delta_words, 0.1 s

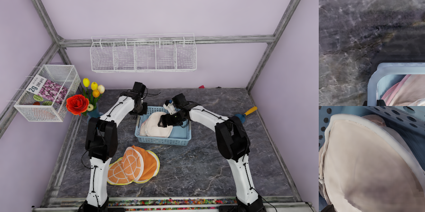R 26 842 546, -58 80 15, 78 49 40, 79. L -120 807 609, 3 92 39, 100 0 -8, 8. Camera 892, -1 78 63, 100 1 0

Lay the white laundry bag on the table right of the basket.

R left 5 up 6 away 1 tipnear 1 ccw 2 tipleft 7 close 7 L right 0 close 8
